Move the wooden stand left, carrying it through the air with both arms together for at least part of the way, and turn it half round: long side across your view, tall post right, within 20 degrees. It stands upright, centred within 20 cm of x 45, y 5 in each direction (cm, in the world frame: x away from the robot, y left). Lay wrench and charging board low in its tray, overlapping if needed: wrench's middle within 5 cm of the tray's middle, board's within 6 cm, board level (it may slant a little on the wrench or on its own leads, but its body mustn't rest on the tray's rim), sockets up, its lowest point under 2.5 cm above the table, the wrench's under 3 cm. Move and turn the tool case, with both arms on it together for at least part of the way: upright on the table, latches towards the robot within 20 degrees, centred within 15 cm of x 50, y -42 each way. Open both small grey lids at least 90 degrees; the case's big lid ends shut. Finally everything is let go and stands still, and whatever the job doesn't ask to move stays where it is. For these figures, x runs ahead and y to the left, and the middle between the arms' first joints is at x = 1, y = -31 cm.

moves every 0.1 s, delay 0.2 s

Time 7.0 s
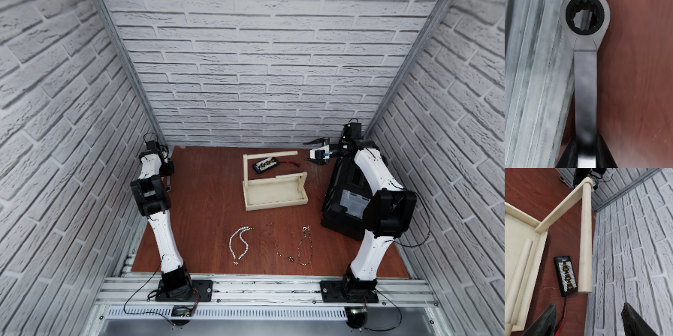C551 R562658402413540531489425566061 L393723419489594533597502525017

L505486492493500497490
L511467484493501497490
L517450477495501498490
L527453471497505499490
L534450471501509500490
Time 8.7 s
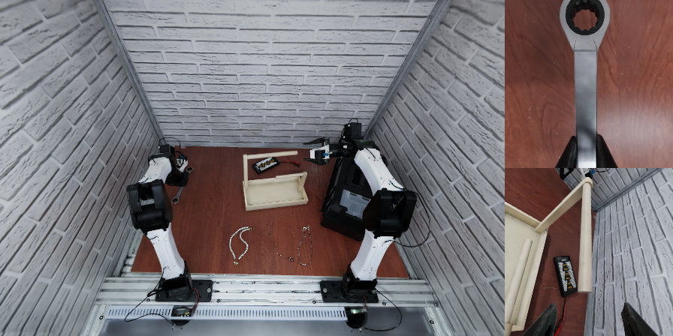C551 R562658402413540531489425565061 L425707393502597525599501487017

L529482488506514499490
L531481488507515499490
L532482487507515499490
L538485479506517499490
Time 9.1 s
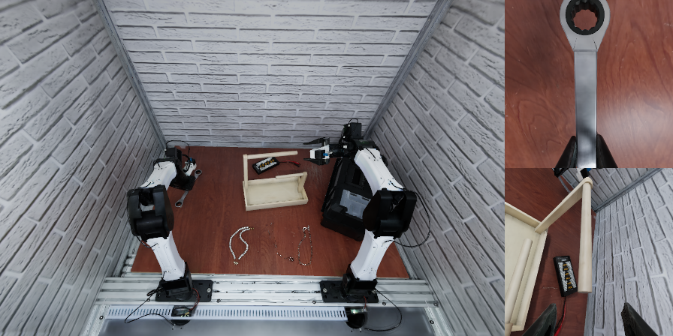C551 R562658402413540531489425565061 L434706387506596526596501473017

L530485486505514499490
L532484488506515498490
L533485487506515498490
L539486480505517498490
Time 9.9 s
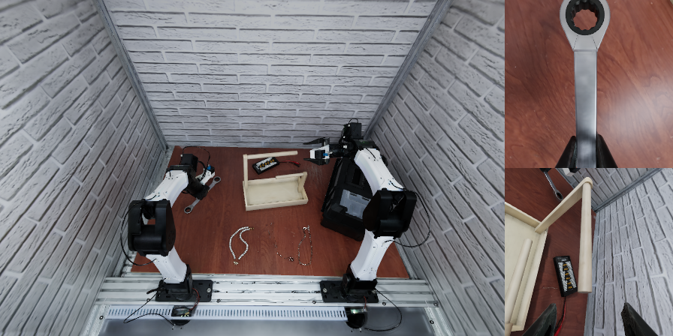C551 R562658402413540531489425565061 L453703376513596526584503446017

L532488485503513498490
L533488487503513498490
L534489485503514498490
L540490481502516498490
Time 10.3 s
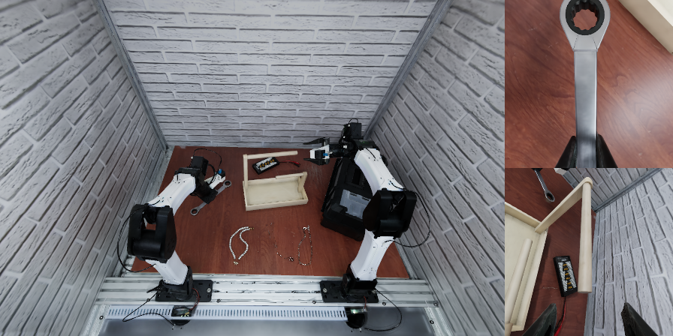C551 R562658402413540531489425565061 L463701371517595525576503435017

L532490484502513498490
L532489486502513498490
L535490486502514498490
L541489484502516498490
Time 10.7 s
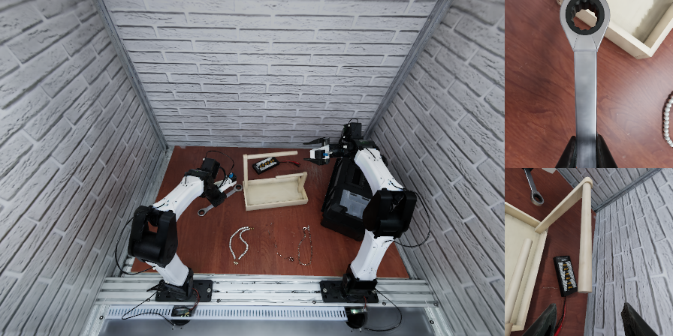C551 R562658402413540531489425565061 L474701367520595522566504425017

L533489487502513498490
L533488490502512498490
L535486492503513498490
L540485493503515498490
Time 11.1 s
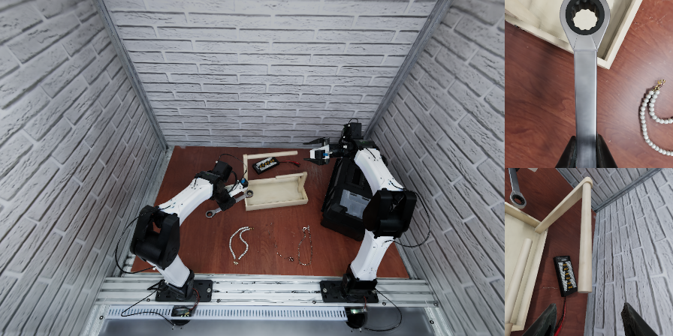C551 R562658402413540531489425565061 L484701362523596519554504416017

L536487495503513498490
L530491496501511498490
L524493496500509498490
L523493497501508498490
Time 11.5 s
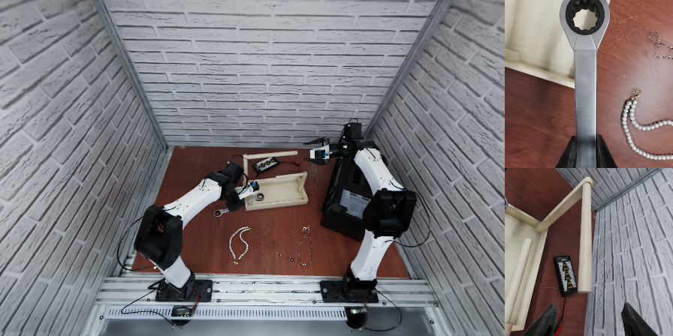C551 R562658402413540531489425565061 L495698359526595518542505409017

L523492497501508498490
L521491497501507498490
L518491499501506498490
L515492499501505498490
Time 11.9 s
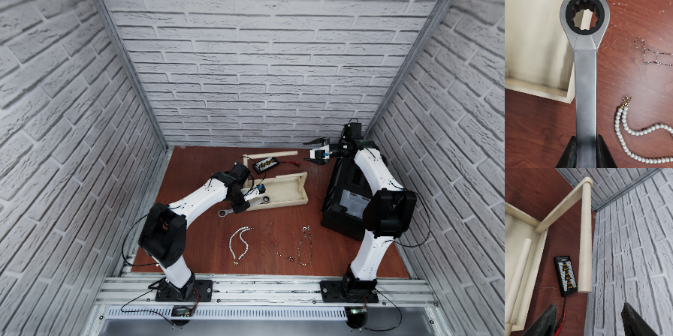C551 R562658402413540531489425565061 L500698358527595516536505407017

L514493499501505498490
L514493499500505498490
L514493499500505498490
L512493500501504498490
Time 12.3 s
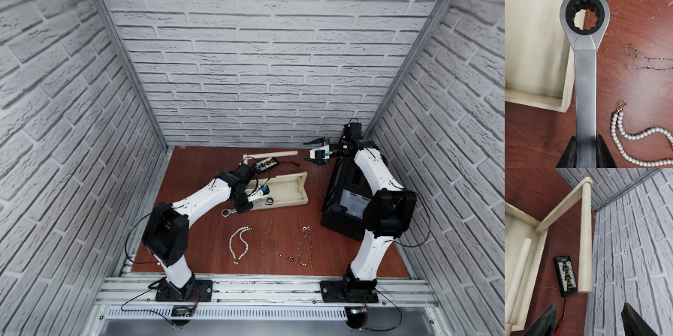C551 R562658402413540531489425565061 L503698358527595515532505405017

L509493500501503498490
L507493500501502498490
L506493501
L506493501
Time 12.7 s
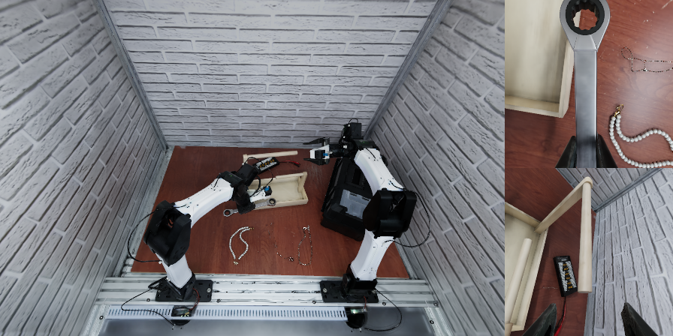C551 R562658402413540531489425565061 L505698357527595514530506405017

L506493501
L505493501
L504495501
L502498500
hold
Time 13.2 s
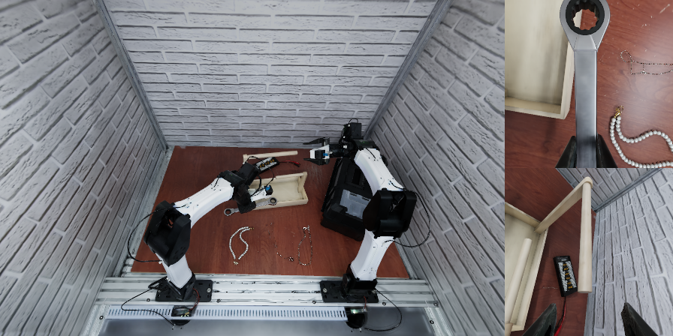C551 R562658402413540531489425565061 L506696358528595515530507405017

hold
hold
hold
hold
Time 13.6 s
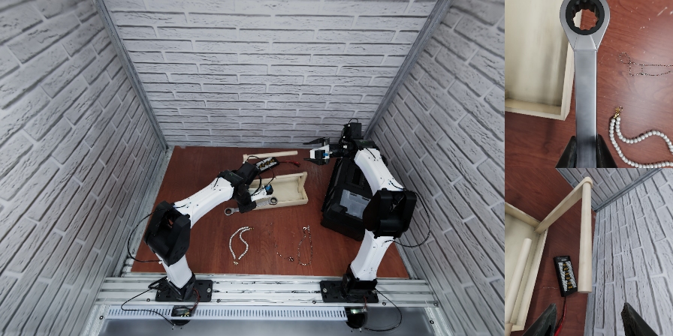C551 R562658402413540531489425565061 L506696358529595515529506405017

L511504510500502500490
L522507519501503500490
L530509527502504500490
L533511528503504500490
L533509529504504500490
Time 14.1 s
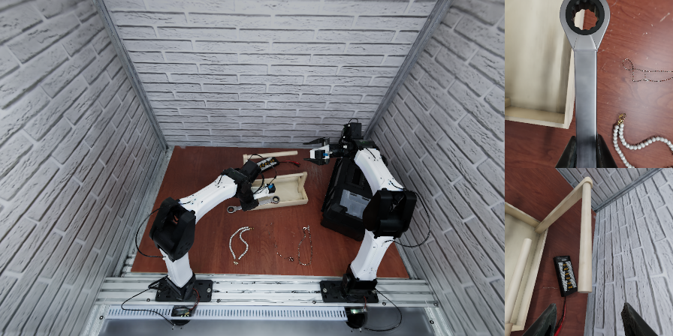C551 R562658402413540531489425565061 L512698362529595513527505404017

L532507531504504500490
L531509532504503500490
L529512531504503501490
L522513524503502502490
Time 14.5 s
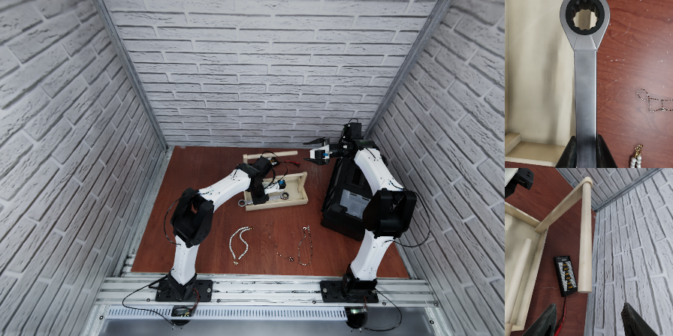C551 R562658402413540531489425565061 L523701372531594514522508403017

L515519519502502502490
L509524516
L504527514
L504527514
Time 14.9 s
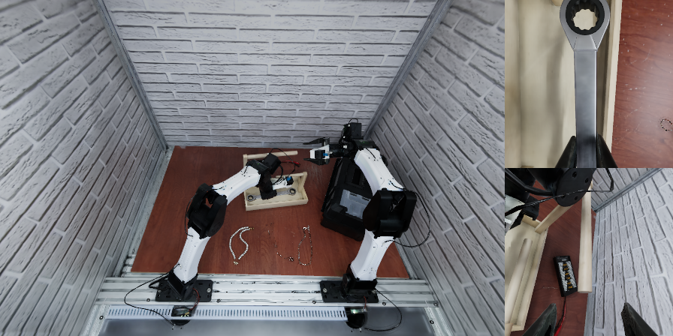C551 R562658402413540531489425565061 L530707378531594514519508402017

L503524513503499501490
L504523512503499500490
L503524511503499500490
L501526510503499500490
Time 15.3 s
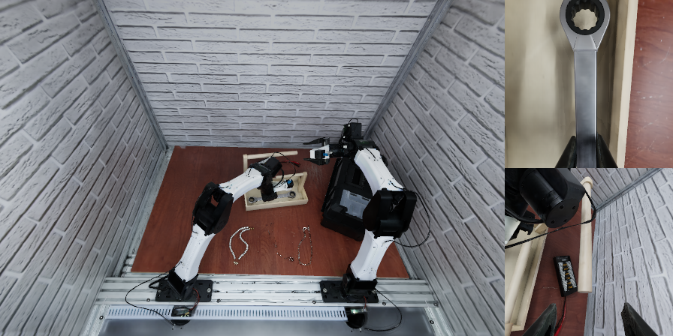C551 R562658402413540531489425565061 L532715380530595513519508402017

L499523507503499501516
L497519504502499501516
L496512504502499501514
L494511501
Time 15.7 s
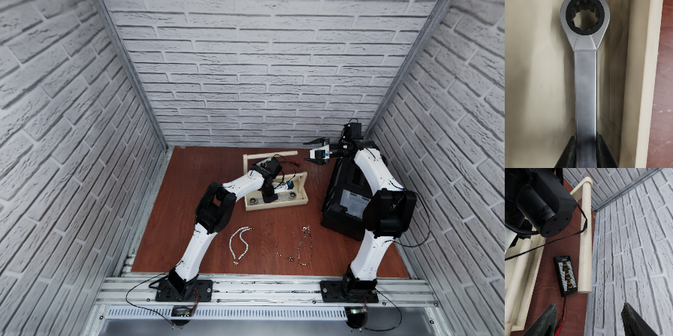C551 R562658402413540531489425565061 L533719382532594515519510402031

L488498496499498504500
L484484492498498504500
L483479492498498504500
L485471489500499503505
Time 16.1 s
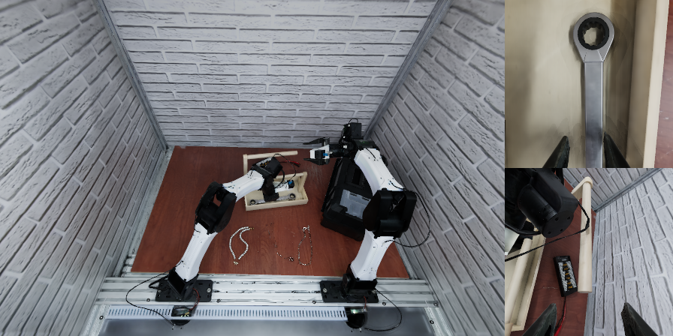C551 R562658402413540531489425565061 L534719382532593516519510402031

L489466487501499502505
L493474484498500505500
L494486482493501509500
R488507502500500500489 L497497480490502513500
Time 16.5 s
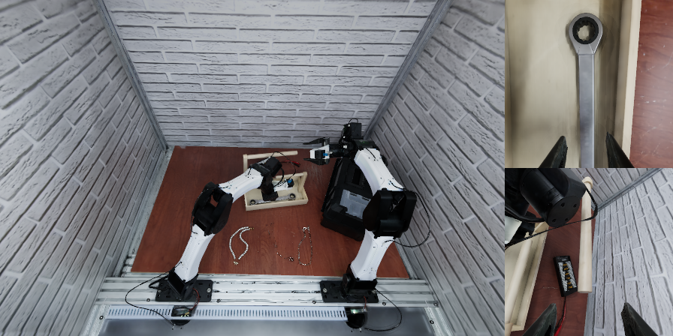C551 R562658402413540531489425565061 L532710380532594515518510402036

R479513503500500500489 L496508479487502515500
R479515503500500500494 L489521478487501516500
R476514503 L487531479488500515500
R480508506 L489532482492499512500
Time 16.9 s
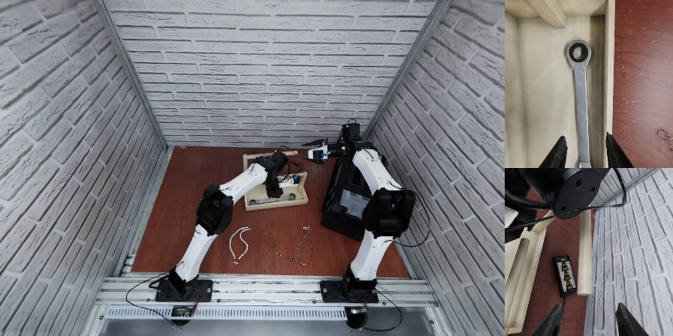C551 R558662403413540530489426566050 L537704377529595510514506401036

R484506507 L494527488495499509500
R486508506 L496526493497498507500
R488510505 L495526496497497506500
R490512504 L494527498498497506500
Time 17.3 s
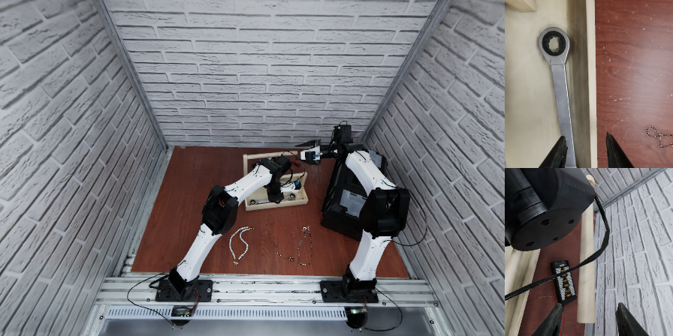C551 R553662405413539531489424564050 L537709373524597504512502401036

R491512502 L493528499498497506500
R491511502 L493529498498497506500
R490511501 L493530497497497506500
R490511502 L492530497497497507500
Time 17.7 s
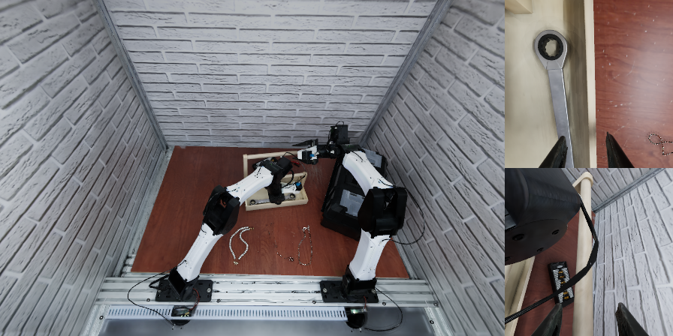C551 R551663406414539532489424564050 L538711374524597505512502401036

R492510501 L492527496497497507500
R495510500 L491523496497497506500
R496508499 L491519496498497506500
R496508499 L491518497498497506500
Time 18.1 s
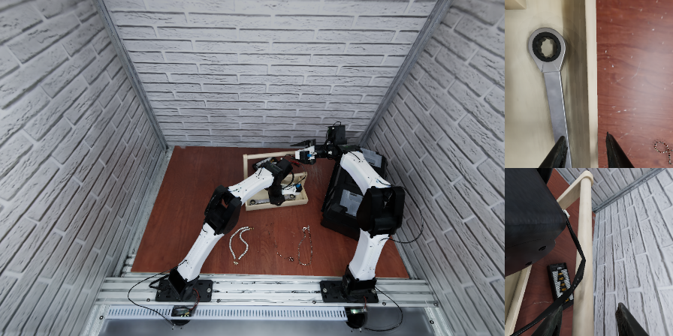C551 R549664407414539532489424564050 L538714374523597504512501401036

R496508498 L490518496498497506500
R497508498 L490518496497498506500
R497507498 L491517496497498505500
R498504499 L494512497498499504500
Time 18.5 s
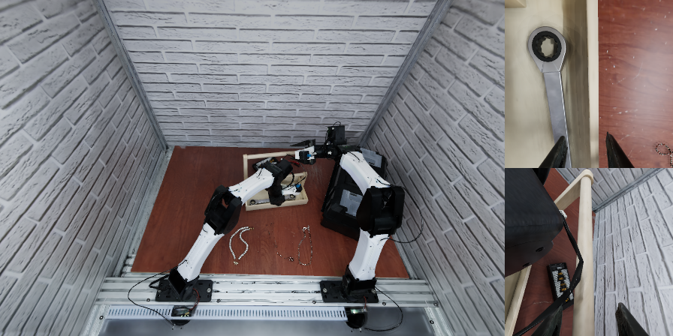C551 R549665407414539531489425565050 L537715374522597504513501401036

L495506498499499503500
L497501499
hold
L499500498
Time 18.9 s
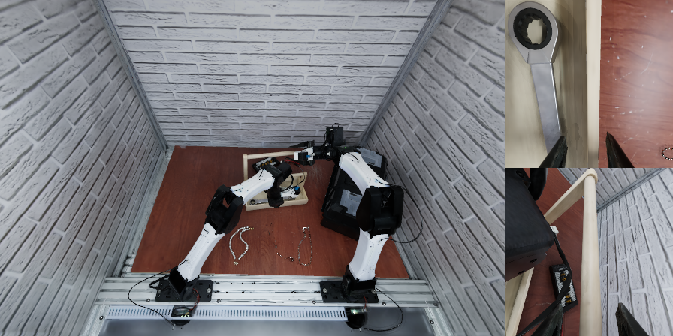C551 R548666406414540531489425565050 L536718374519598503514501401036

hold
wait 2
R500499500500500500460 L500497499500500500464
R500498500500500500460 L500496499500500500464
R500496500500500500469 L500495500500500499485
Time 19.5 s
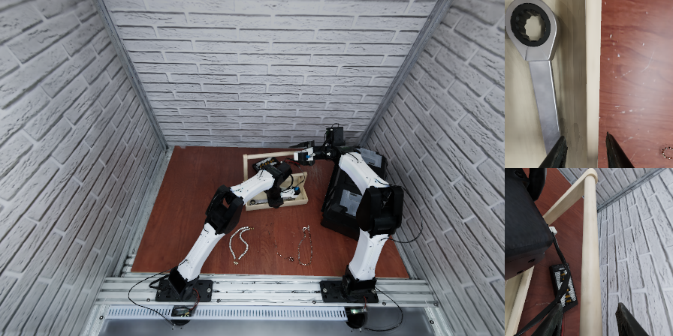C551 R548666406414540531489425565032 L536719373518598503514500401016

R500496499499500500483 L500494502501500499493
R500495499499500500483 L501492502501500499493
R500493499499500500483 L500491502501500499493
R499483499 L499480502
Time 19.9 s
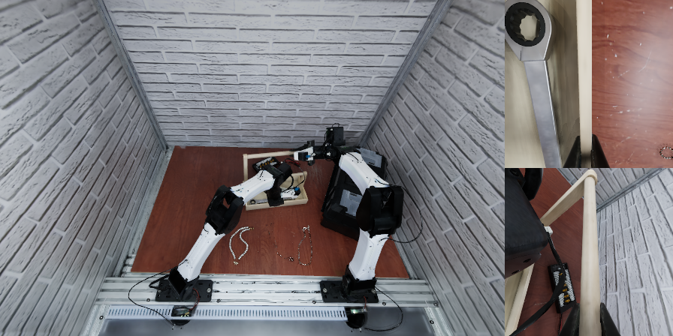C551 R548665407414539532489424565018 L536719373518598503514500401008

R498472499 L499469503
R492465497 L493462502
R486459494 L487458502
R471462492503499501490 L474463501
R459463491504498502490 L460465501503500499493
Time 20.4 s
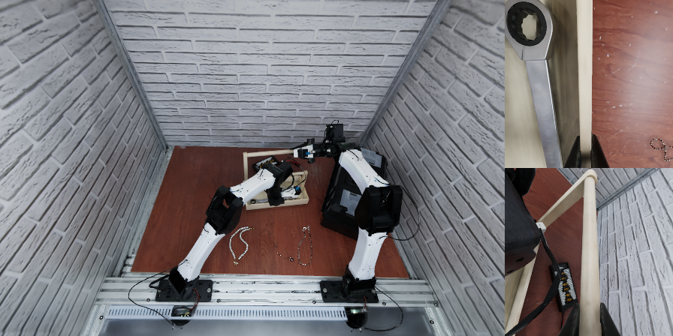C551 R548663407415543531489428568018 L536715371518598500513498401008

R463466492504498503490 L462468502504499498493
R462466493506498503490 L461471506505499498493
R461469494507499503490 L460474509507500497493
R465471495507499503490 L464476510507500497493
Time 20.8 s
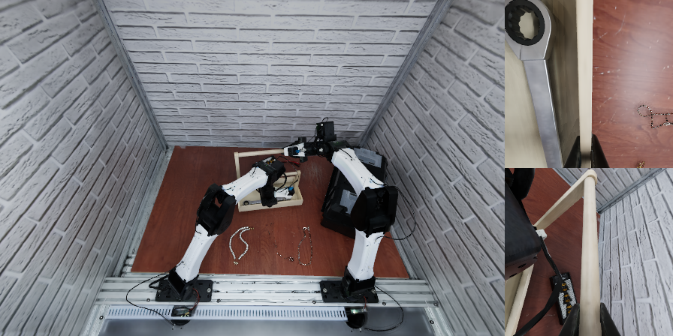C551 R537661405415544530488430570018 L526712368517599497513495401008

R461470494507498504490 L460475510507499497493
R459471494507498504490 L458475510507499497493
R463471495508498503490 L463476510507499497493
R460470494508498503490 L460474510507499497493
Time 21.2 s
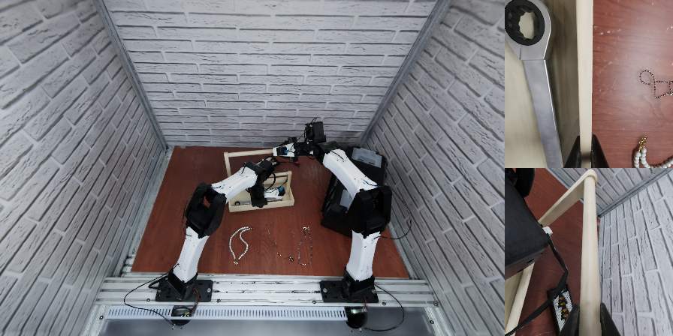C551 R526661404416545530488430571018 L514712366517598496513494401008

R458469494508498503490 L459474511508499497493
R462471494508498503490 L463475510508498497493
R460472493508497503490 L460475509507498497493
R459472493508498503490 L459476509508498497493
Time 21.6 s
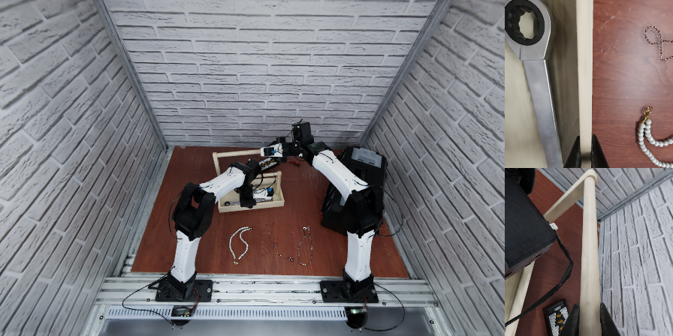C551 R513660403416545530489430571018 L502711365517598496512494401008

R463473493508497503490 L464477510508498497493
R460473493507497503490 L461476508507498497493
R459473493507498503490 L460476509507498497493
R463474492507497502490 L464476508507498497493
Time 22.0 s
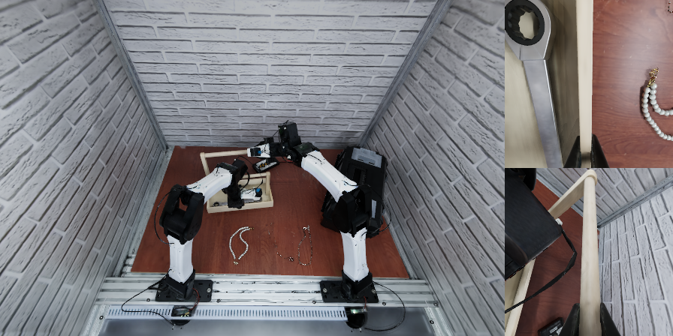C551 R502659402416544531489430571018 L490710365517599496512494401008

R468475492507498502540 L469477506507499497493
R473476491507497502540 L475477506507498496493
R493473493506498502534 L477478507508491497493
R514477499505499501505 L481475511511485496493
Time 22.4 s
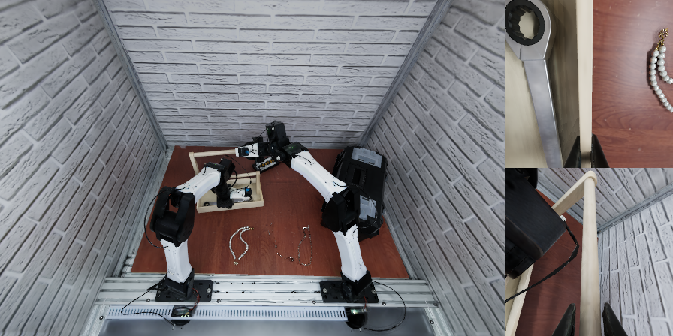C551 R491656400415543530488428568055 L479711363515599494515492401008

R534478497503501500500 L488471517514482496493
R545472492503501501500 L490470522516480496493
R548461483504501502500 L491471526516481497493
R545452477505504506460 L488473526516479498493
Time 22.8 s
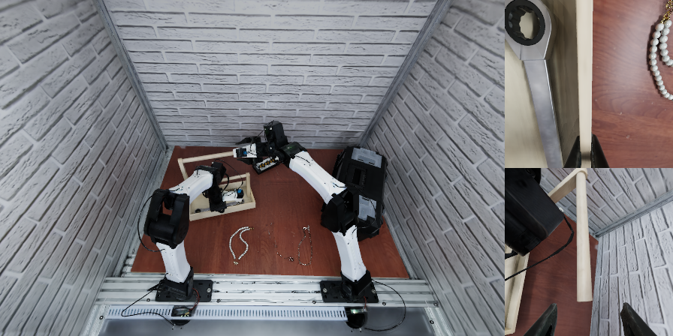C551 R495659400416546530487431571059 L472711360515599494530489405008

R544455473504507508460 L485474526515477499493
R532464479503507507460 L488474525515481499493
R531469484502511509479 L486474526515479499493
R535475488500516509493 L485474527516477500493
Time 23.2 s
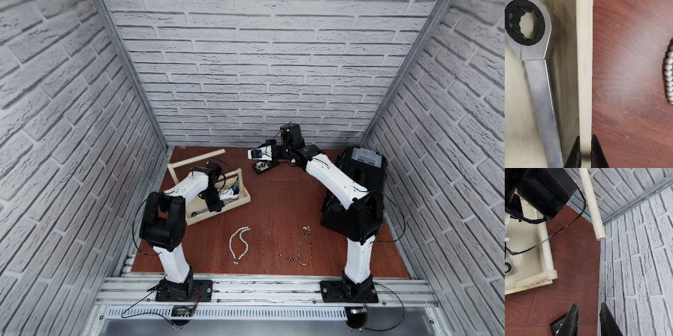C551 R509654392418546533492433574007 L468711361514599498548491413008

R531479491500515508500 L488474526516481500493
R534473492501517509500 L486473527516480500493
R537470492501519510500 L483473529516478501493
R532474492501516508500 L486473528516482501493
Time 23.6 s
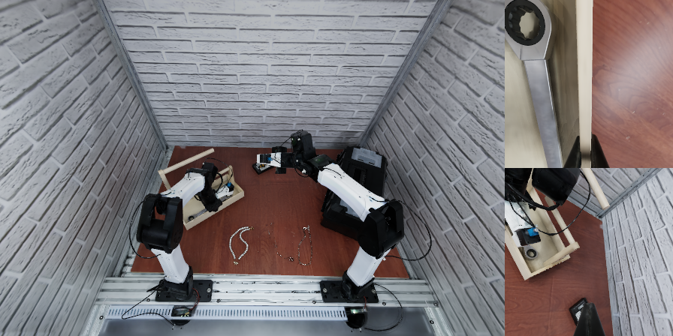C551 R516656388421545541505438578000 L465711361512599501564493423008

R535474492500518508500 L482473528516479502493
R537475491500520509500 L481473528516478502493
R532481492500517507500 L484473527516482502493
R536480491500518507500 L481473528516479503493
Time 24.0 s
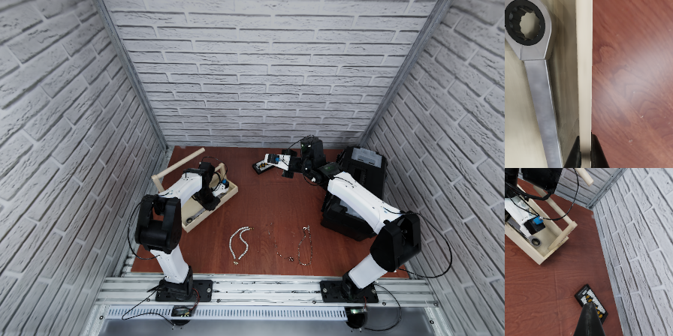C551 R526656383426545550520444580000 L461711363510599504577495437008

R538479491499520508500 L479473529516477504493
R533482492500516507500 L482473528515481503493
R536482490499518507500 L479473528515479504493
R539484488497520508500 L478473530515477504493
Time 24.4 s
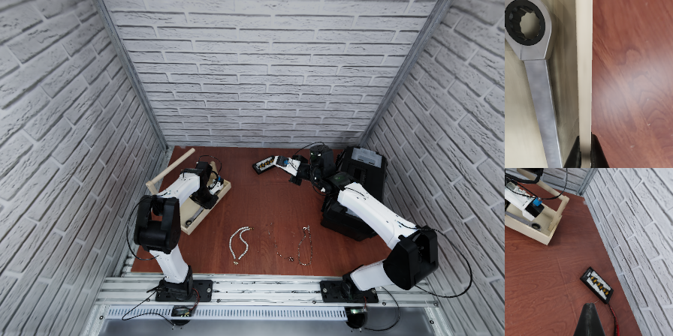C551 R536657379434546559535450579000 L458711365506600506588497453008

R534487490498516506500 L481473529515481504493
R537487488497518506500 L478473531515479504493
R539489487496519507500 L476473533514477505493
R533493487496516505500 L479473532514481505493
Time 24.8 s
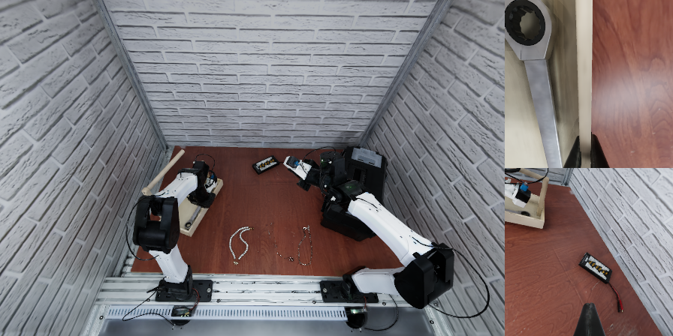C551 R544656376441546566549456575000 L454711365503600507595499469008

R537493486496518506500 L477473534514479505493
R539493485495520506500 L475476534513477506493
R534495487496517505500 L478477532512481505493
R537494485496518505500 L475478532511479506493
